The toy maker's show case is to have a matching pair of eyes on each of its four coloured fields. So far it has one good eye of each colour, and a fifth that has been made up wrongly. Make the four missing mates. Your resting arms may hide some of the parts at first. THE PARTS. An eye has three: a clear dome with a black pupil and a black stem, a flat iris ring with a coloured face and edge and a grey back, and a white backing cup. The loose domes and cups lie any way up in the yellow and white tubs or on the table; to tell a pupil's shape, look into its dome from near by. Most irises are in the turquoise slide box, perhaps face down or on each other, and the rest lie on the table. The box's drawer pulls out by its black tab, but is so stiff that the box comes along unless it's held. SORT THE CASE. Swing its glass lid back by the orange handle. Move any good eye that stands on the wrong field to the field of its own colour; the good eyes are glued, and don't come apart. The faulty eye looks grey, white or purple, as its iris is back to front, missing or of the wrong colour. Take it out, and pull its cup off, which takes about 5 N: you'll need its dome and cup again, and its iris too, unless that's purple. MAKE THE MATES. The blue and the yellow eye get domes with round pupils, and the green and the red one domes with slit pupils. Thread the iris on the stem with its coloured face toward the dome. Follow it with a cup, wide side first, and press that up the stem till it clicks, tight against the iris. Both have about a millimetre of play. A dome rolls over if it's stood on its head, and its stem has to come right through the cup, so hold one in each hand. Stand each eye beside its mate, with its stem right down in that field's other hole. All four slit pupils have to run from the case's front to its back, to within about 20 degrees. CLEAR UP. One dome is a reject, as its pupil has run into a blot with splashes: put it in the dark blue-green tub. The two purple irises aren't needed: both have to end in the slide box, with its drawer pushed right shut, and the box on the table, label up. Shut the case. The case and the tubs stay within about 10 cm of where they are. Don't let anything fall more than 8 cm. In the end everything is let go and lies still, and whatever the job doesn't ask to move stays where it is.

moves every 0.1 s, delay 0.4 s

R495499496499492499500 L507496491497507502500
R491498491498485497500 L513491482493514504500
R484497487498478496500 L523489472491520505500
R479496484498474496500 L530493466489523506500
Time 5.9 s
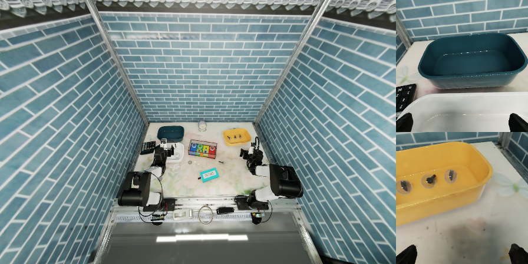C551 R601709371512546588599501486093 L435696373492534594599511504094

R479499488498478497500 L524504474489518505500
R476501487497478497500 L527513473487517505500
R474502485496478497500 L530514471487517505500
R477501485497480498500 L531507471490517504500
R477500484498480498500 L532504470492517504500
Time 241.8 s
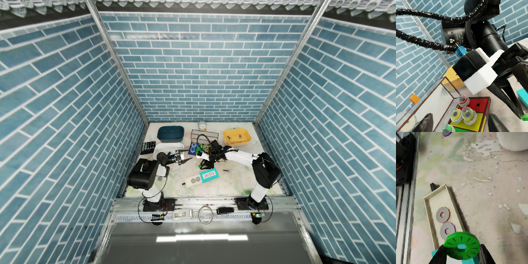C551 R504704331430568478507538592033 L487680345596494527527549417054

R501455507495505525490 L511519496504508505500
R501456506495505524490 L504516496500504504500
R502458506496504523490 L501514497497502503500
R500456508497504523490 L500513498495501502500
R500457508497504523490 L500512498495501502500
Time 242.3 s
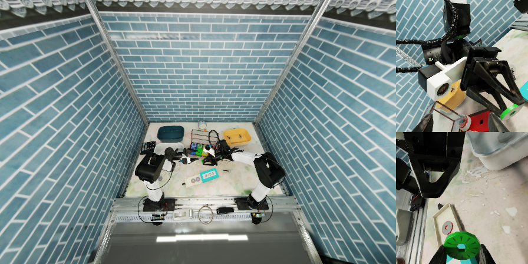C551 R508700338412545482510554584033 L499683344600496505507571430054

R500462506497504521490 L500511498495501502500
R499466507495506523490 L500509498496500502500
R498466507494508524490 L500507498496500501500
R499466505497505520490 L500505498497500501500
R499462504503503515490 L500503498
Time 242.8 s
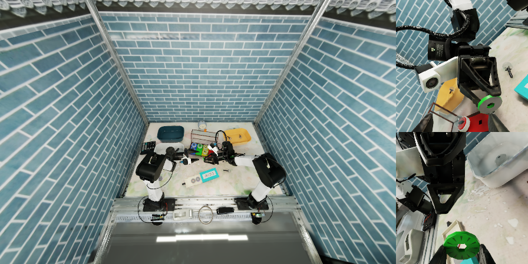C551 R510695341403523490508565576033 L500685344600497502503573432054

R499460503507501512490 L500502499
R500468500507500508490
R500476499505500505490
R501481499504499504490
R501484498504499503490
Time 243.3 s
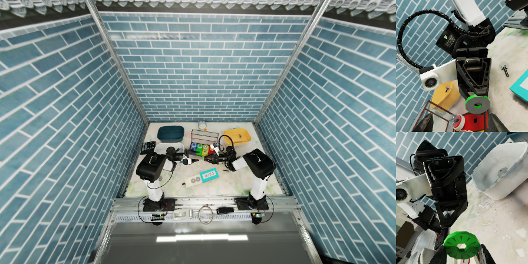C551 R510694343400505497502574567033 L500687343600499502502571429054

R501485499504499502490
R500489499503499502490
R500494499
hold
hold
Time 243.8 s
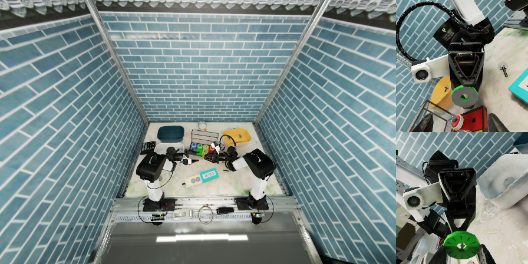C551 R510689343400500498499572569033 L500687343600499502502570429054

R500502500
R500502501
R500502501
R500502501
R500502502
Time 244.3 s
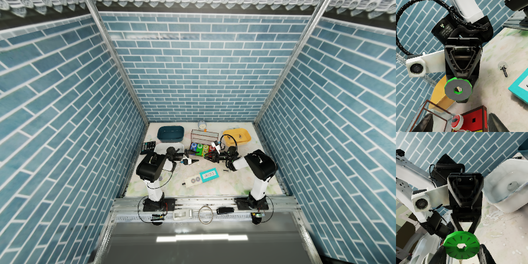C551 R510686343400499497497571571033 L500687343600499502502570429054

R500502502
R500502502
R499502501
R499502500
R499502500
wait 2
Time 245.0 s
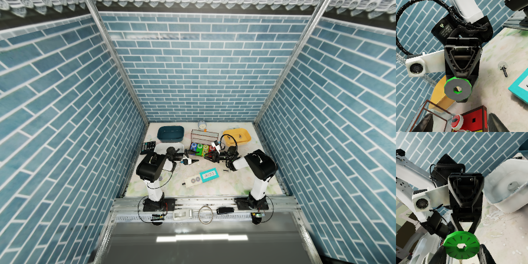C551 R510686343400499497497571571033 L500687343600499502502570429054

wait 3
L506498500501498500500
L513498500501497499500
L511498501500497499500
L511498504500496499500
L509498506500495499500
L511498505500496499500
L508498506500496500500
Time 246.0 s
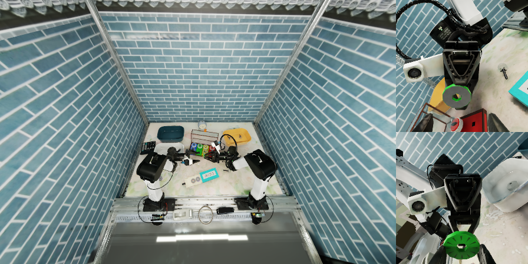C551 R510687343400499497497571570033 L503687342600499501502571429054

L507498507500497500500
L507499507500497500500
L509497507
L510497507
L508498508
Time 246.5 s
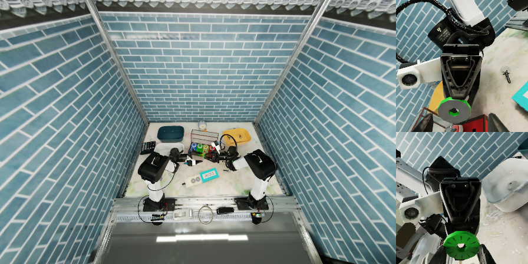C551 R510687343400499497497571570033 L507687342600499503503571429054

L505499507
L502500507
L501501507
L501500506
L501500506
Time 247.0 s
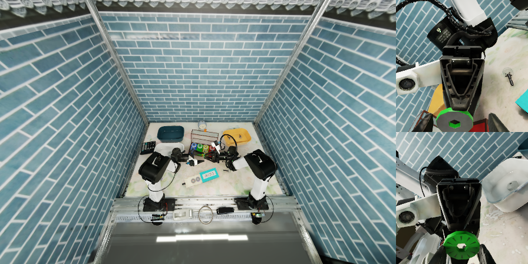C551 R510687343400499497497571570033 L510686342600499504504571430054

L501501505
L501502504
L500503502
L500503501
L500502500
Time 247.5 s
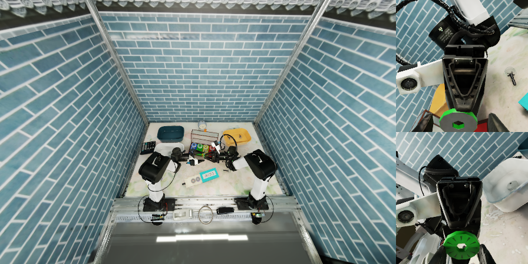C551 R510687343400499497497571570033 L510685343600498505505571430054

hold
hold
L500501500500500500492
L500500500500500500492
L500500500500500500484
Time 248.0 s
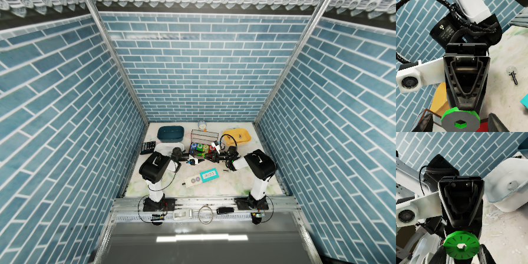C551 R510687343400499497497571570033 L510686344600499506505571430054

L500499500500500500484
L500499500500500500484
L500500499500500500484
L500500499500500500484
L500500499500500500492
L500500499500500500492
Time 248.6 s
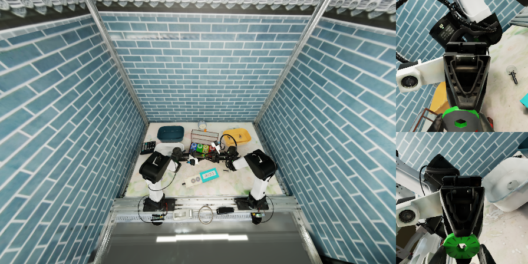C551 R510687343400499496497571570033 L510686344600499506505571430034

L500500499500500500492
hold
hold
hold
R500500500501500500520
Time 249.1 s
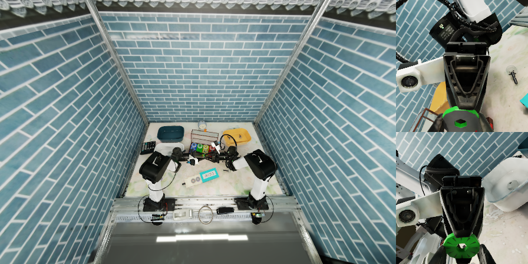C551 R510687343400499496497571570033 L510686344600499506505571430033

R500500500501500500520
R515500501501500500514
R530500501
R530500500
R527501500500502493500
R522499501501503487500
R525500507501505481500
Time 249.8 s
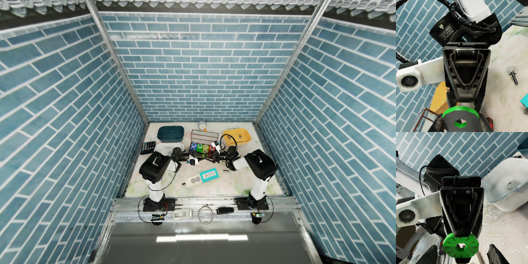C551 R510687343400499497497571570051 L510686344600499506505571430033

R530507515499508478500
R533519521494509476500
R536528521491510474500
R529525510491507479500
R528522508492505481500
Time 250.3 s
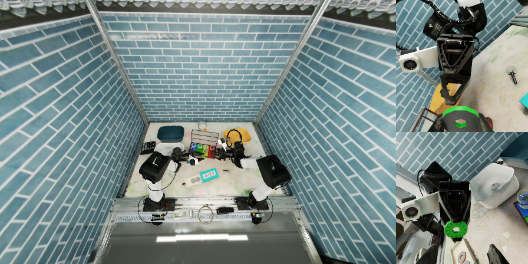C551 R521684348400507504507567573051 L510686344600499506505571429033

R529520510493505481500
R527514512495505484500
R530515517495506483500
R530519516493506483500
R528518517494506484500
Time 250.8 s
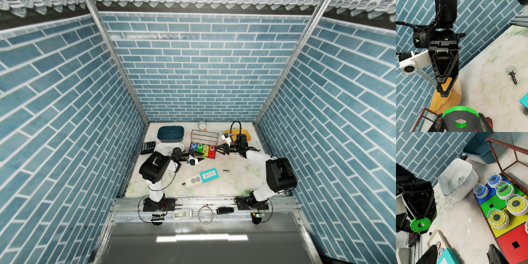C551 R533687360407533517535562570051 L510686343600499506505571429033

R530517519494506484500
R531516519494506483500
R529515519495506484500
R530516520495507484500
R531518520494507483500
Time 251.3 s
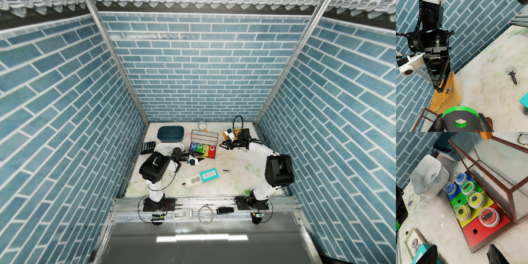C551 R543689370416549525551555566051 L510686343600499506505571429033

R529517519495507485500
R530517521495507484500
R531519521495508483500
R527517519495507485500
R528520519495508483500
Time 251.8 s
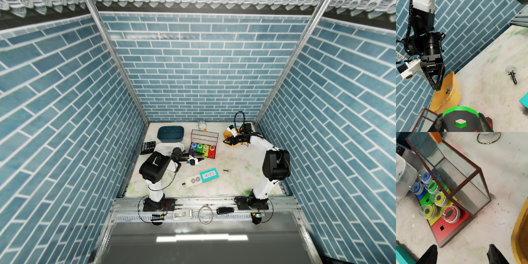C551 R553692381430564531567544560051 L510686343600499506505571429033

R529522518495509482500
R524518515495507485500
R522520512495507485500
R519520510495507486500
R518519509496507487500
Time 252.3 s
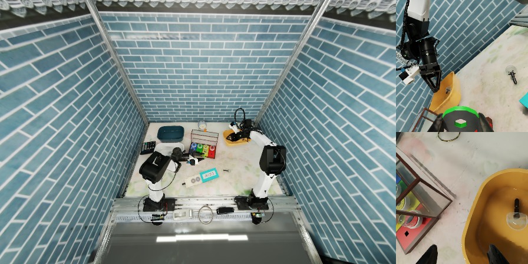C551 R564697394449578537581528552051 L510686343600499506505571429033

R514517506496506489500
R510515504496505491500
R507513503497505492500
R505513503497505493500
R504513502497505493500
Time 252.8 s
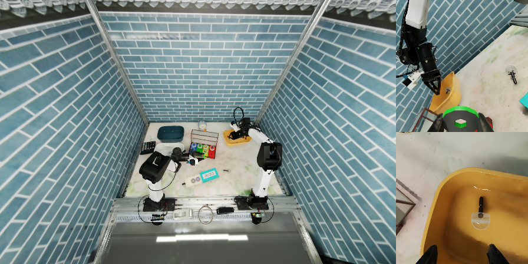C551 R572703401468586540589513544051 L510686343600499506505571429033

R503512503498505494500
R503511504498505494500
R504510505499505495500
R503508505499504497500
R501506503499503498500
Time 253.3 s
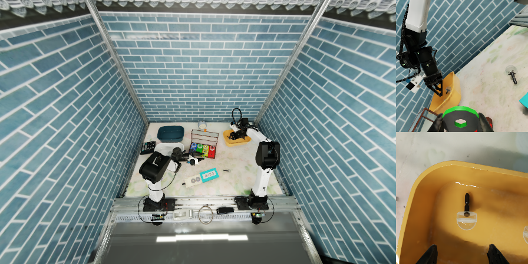C551 R575706402479589540591504541051 L510686343600499506505571429033

R499504502
R498502501
R498503501
R498502501
R498502501
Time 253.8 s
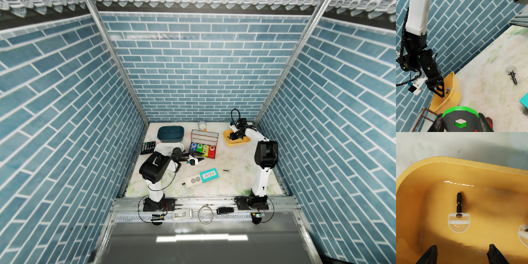C551 R577709403485590540593499538051 L510686343600499506505571429033

R498502500
R499502499
hold
hold
hold
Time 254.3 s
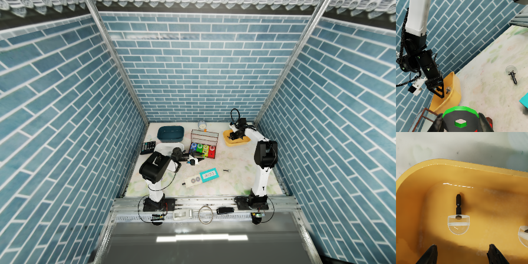C551 R576709404486590540593499537051 L510686343600499506505571429033

R498508501
R497515503
R497515502
R496517502
R497516502500499500500
R497517501
R498516499
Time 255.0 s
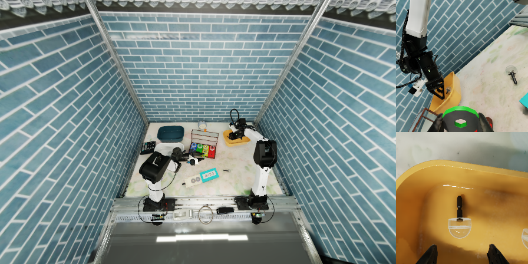C551 R576711405486591540593499536051 L510686343600499506505571429033

R498515497
R498513498
R498514498
R499516498
R499517498
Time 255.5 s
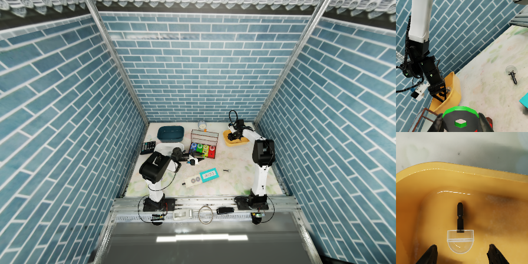C551 R575715407485590541593499537051 L510686343600499506505571429033

R499514497
R499511496
R499508495
R499506495
R500506495
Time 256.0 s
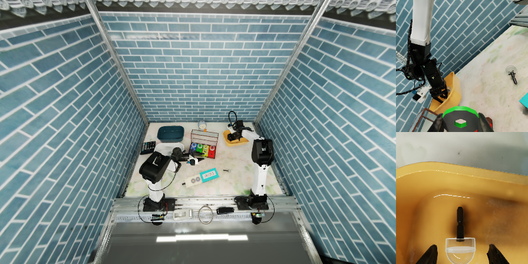C551 R574718408485590541593498537051 L510686343600499506505571429033

R499506495
R500505495
R500503497
hold
hold
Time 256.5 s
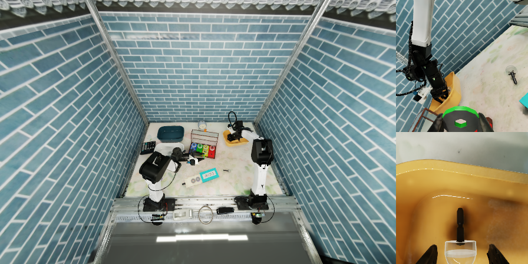C551 R574719408485590541593498537051 L510686343600499506505571429033

hold
R500499500500500500492
R500499500500500500492
R500499500500500500484
R500499500500500500484
R500499500500500500484
